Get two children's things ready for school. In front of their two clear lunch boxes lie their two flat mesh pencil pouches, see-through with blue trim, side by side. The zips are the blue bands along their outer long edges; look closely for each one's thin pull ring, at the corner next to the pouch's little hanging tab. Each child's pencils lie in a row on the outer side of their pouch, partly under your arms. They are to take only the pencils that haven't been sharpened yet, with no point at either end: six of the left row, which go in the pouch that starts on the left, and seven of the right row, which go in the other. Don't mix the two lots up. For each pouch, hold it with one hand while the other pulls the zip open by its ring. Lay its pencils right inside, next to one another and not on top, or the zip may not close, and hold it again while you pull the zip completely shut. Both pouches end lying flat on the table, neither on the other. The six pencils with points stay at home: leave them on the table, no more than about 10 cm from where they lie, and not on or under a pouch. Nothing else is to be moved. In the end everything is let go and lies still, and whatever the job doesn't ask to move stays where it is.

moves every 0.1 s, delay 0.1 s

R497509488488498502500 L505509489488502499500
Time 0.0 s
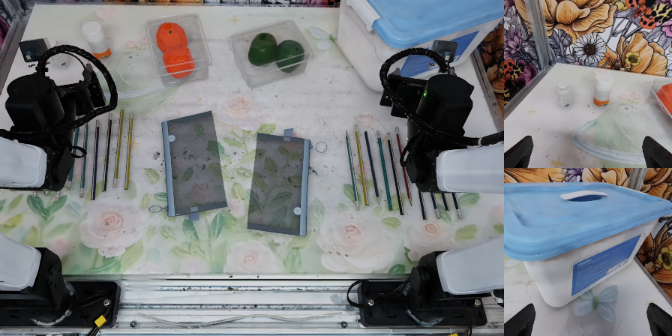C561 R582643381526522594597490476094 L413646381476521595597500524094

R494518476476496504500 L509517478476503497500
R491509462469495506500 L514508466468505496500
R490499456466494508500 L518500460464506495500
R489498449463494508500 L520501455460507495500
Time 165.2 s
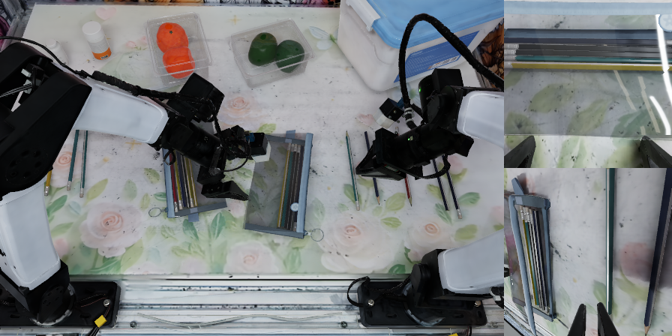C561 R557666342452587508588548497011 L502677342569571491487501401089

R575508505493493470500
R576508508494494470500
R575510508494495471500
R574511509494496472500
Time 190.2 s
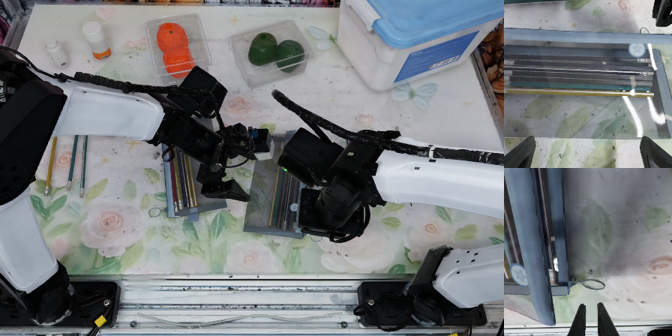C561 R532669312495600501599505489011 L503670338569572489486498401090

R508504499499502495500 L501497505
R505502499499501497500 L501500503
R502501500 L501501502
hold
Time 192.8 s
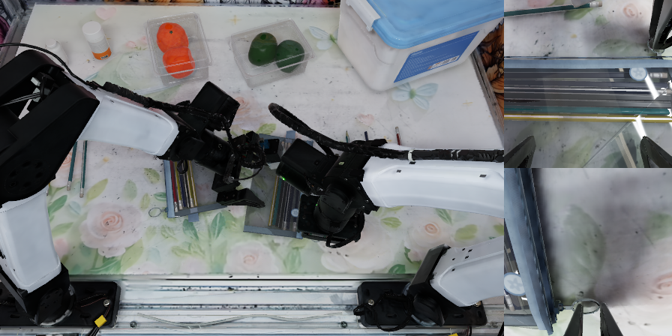C561 R534676312499600502599501486015 L510675338573568491486502401090

R505505497 L493514499499499505500
R504504498 L493514499499499505500
R502502499 L493514499499499505500
L493514499499499505500
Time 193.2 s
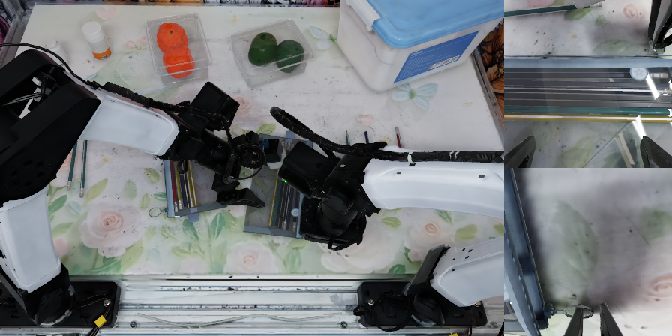C561 R535677311500600501599500486015 L510675338573568491486502401090

L493514499499499505500
L493514499499499505500
L493514500499499505500
L493514500499499505500
L493514499499499505500
L493514499499499505500
R502500499499500499485 L493514499500499505500
R504500498499499498485 L493514500500499505500
R504496497498498498494 L493514499499499506500
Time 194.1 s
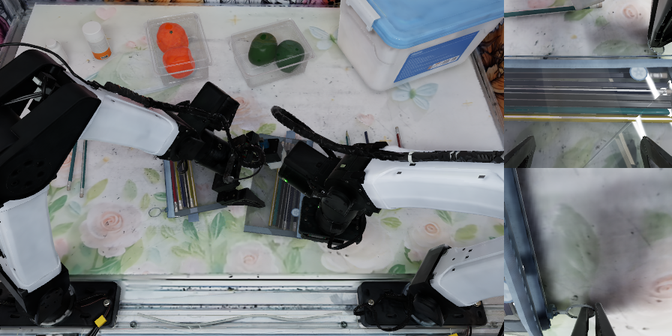C561 R535677312499600501599501485007 L510675338573567491486502401090

R504492497499497498494 L493514499499499506500
R503492506499496499494 L493514499499499506500
R502491516500494499494 L493514499499499506500
R504492530501494499494 L493514499499499506500
R504494541501493499494 L492515499499499506500
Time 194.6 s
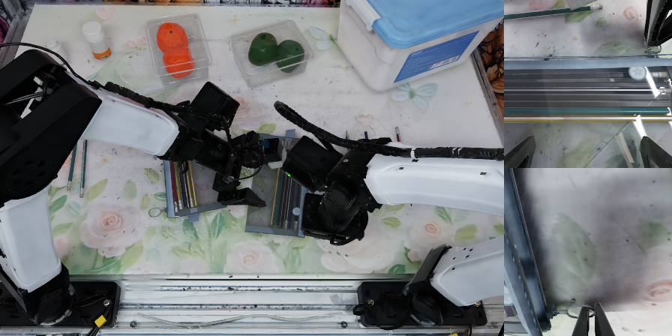C561 R536677314499600500599502486006 L510675338574567491486502401090

R504495541501493499494 L491515498499499507500
R505495543501493499494 L490515497499499507500
R506495545502494498494 L490515497498499508500
R507495545501495498494 L490514497499499507500
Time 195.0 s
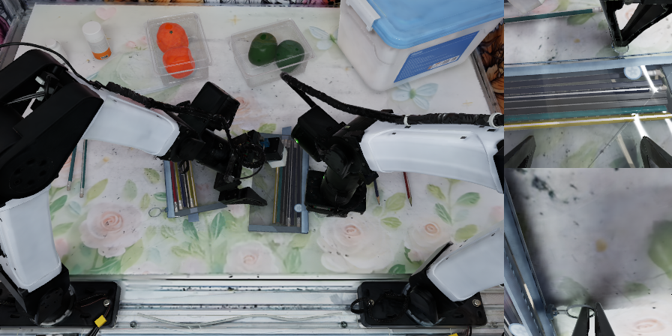C561 R538677325498600499599501487006 L511675339575566491486503401090

R509495547501496497494 L490514497499499507500
R511495548501497497494 L490514497499499507500
R512495546501497496494 L490514497499499507500
R513495543501498496494 L490514497499499507500
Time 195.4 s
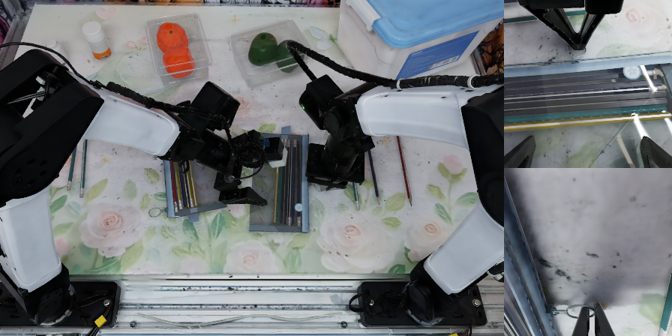C561 R538677339497600498599503487006 L511675339575566491486503401090

R514495538501498495494 L490514497499499507500
R513495534501499495494 L490514497499499507500
R512495530501499495494 L489515497498499508500
R510496523501499495494 L489515497498499508500
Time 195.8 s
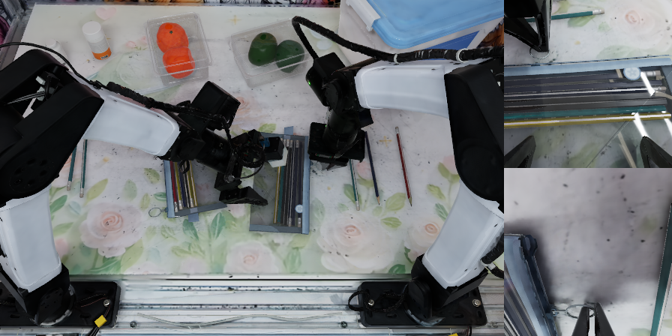C561 R540677350497600498599503487006 L511675339575565491486503401090

R510496520502499495494 L489515497499499508500
R509496518502499495494 L489515497499499508500
R509496518502500496494 L489515497499499508500
R509497519502500496494 L489515497499499508500
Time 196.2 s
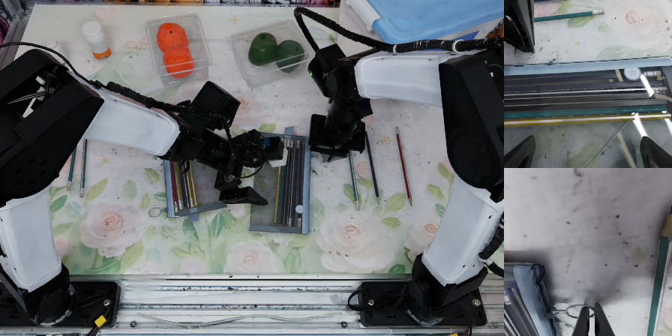C561 R541676354497600498599503487006 L511675339575565491486503401090

R509497518502500496494 L489515497499499508500
R508497518503500496494 L489515497499499508500
R507497518503500496494 L489515497499499508500
R507497515502500496494 L489515497499499508500
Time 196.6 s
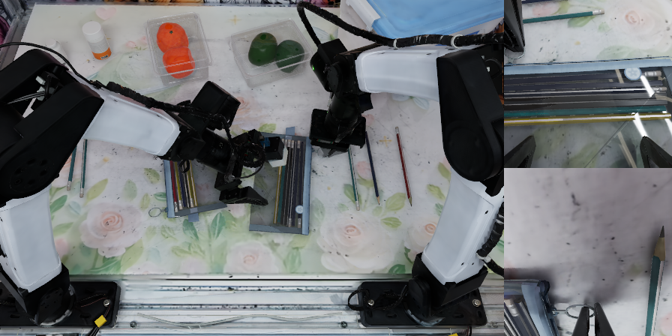C561 R541676357497600499599503485006 L511675339575565491486503401090

R507497513502500496494 L489515497499499508500
R506497511502499496494 L489515497499499508500
R506497509502499496494 L489515497499499508500
R506497509502499496494 L489515497499499508500
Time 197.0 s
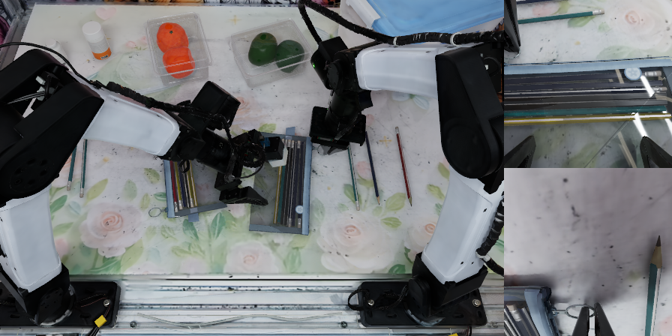C561 R541676358497600499599503485006 L511675339575565491486503401090

R506497509502499496494 L489515497499499508500
R506497508502499496494 L489515497499499508500
R505498506501500497494 L489515497499499508500
R503499503 L489516497499499508500
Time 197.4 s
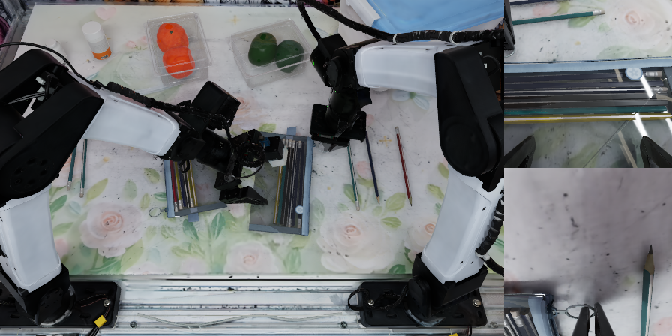C561 R542676360499600500599501486006 L511675339575565491486503401090

R502499503 L488516497499498508500
R502499503 L488516496499498508500
R501499503 L488516496498499508500
R500500504 L488516497498498508500
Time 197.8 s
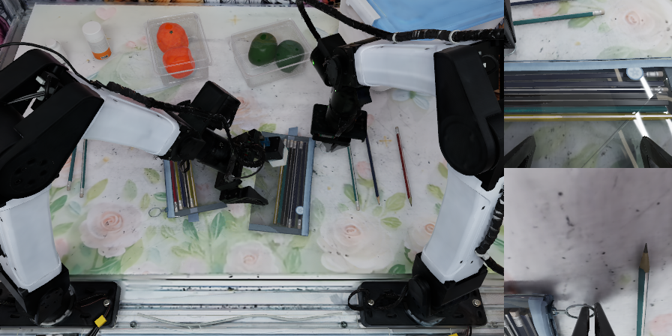C561 R543676359500600499599500486006 L512674339575565491486503401090

R500500504 L488516496498499508500
R500499503 L488516496498499508500
R500500503 L488516496498499508500
R500499503 L488516496498499508500
R500500503 L488516496498499508500
R500500503 L488516496498498508500
R500500500501500500514 L488516496498498508500
R500501497500500500510 L488516496498499508500
R501496495499500499508 L485505491496499510500
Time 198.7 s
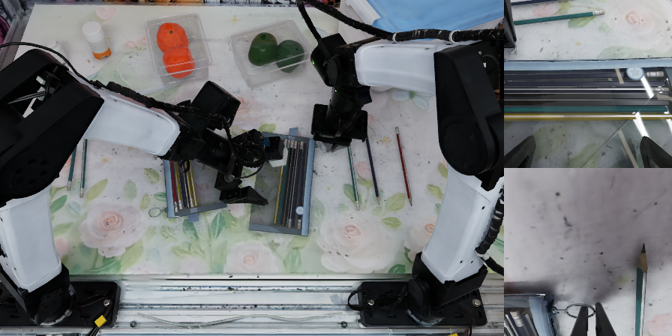C561 R544676360502600500599498485012 L512675339575565491486503401090

R495492488496499502500 L481495486494500512500
R491487483494497503500 L474480486494501512500
R491482479493497504500 L470465487495502509500
R499468476492496504500 L472450492495501504500
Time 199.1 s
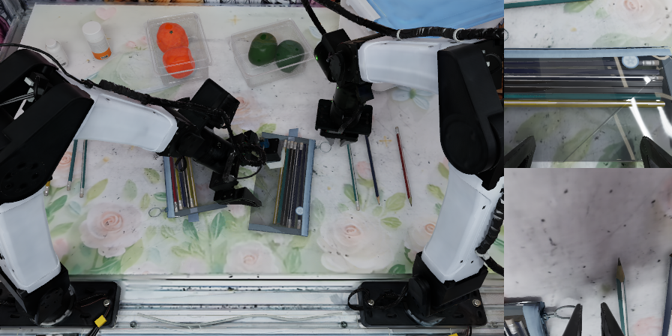C561 R546675362506600502599495484016 L506675337568573490486500401090

R506454474492496504500 L479437498498501498500
R511443478494496505500 L495430508504501491500
R513441479495497505500 L505431514508501487500
R508454482496497506500 L510446511507502487500
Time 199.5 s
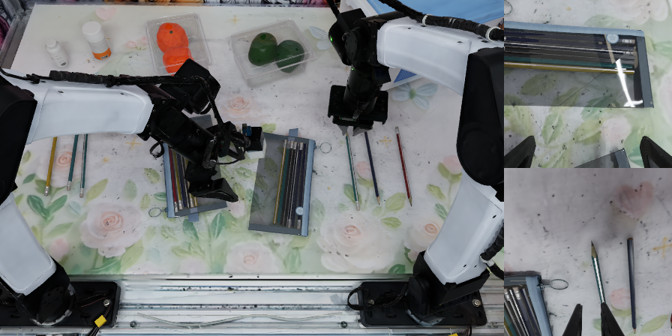C561 R551662362506600503598494483016 L497665337562578489489494401090

R502467484496497506500 L512458506505502489500
R494483483495497506500 L513464503504503489500
R489491482495496506500 L514465504504503489500
R487495482495496507500 L515464506505503488500
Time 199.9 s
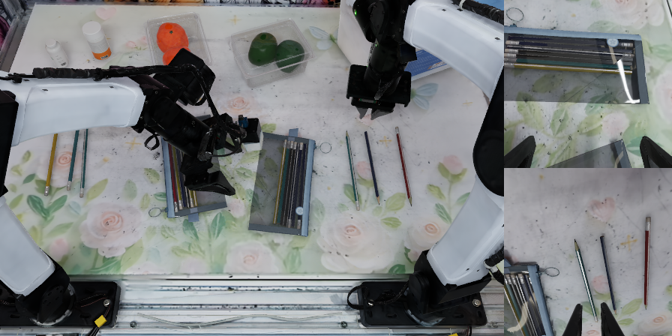C561 R556652363506600505598495482016 L495663338562578489489495401090

R486495483495496507500 L516464506505502487500
R486495484496496507500 L514467505505502488500
R485495484496497507500 L512475502503502490500
R486496486497497507500 L509486501501501493500
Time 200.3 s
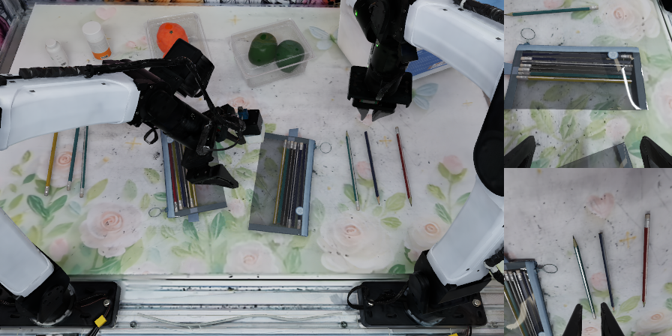C561 R556652362506600503598495483016 L498656339566574492488500401090

R489499489497498506500 L505495500499501496500
R491502491497498504500 L502500499
R494505493497499502500
R497504496 L500502500
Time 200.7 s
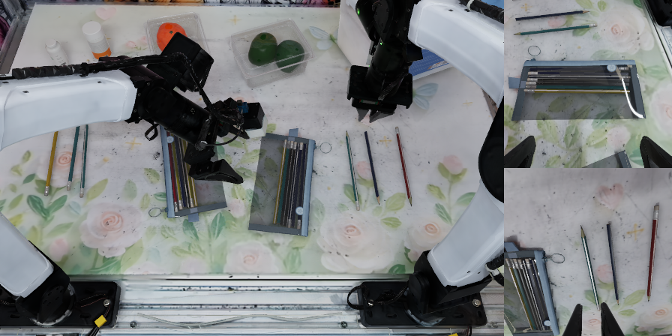C561 R554650360501600502599499484016 L500653339570571491486501401090

R499502499 L499503500
L499503500
L499503500
L499503500
L499503500
L499503500
L499503500
L499503500
L499503500
L499503500
L499503500
L499502500
hold
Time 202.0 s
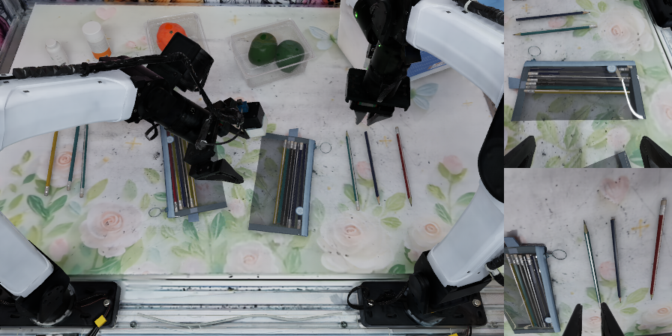C561 R553650359500600501599500485016 L500653339570571491487501401090

hold
hold
hold
hold
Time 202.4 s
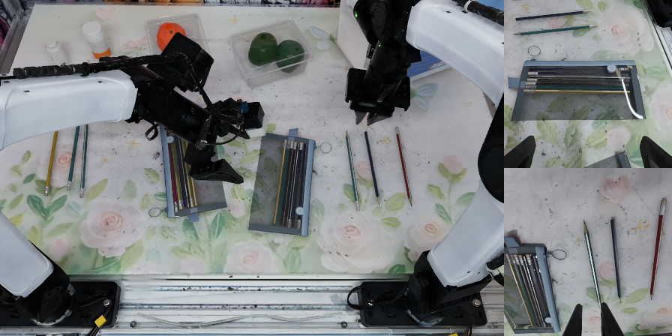C561 R553650359500600501599500485016 L500653339570571491487501401090

done
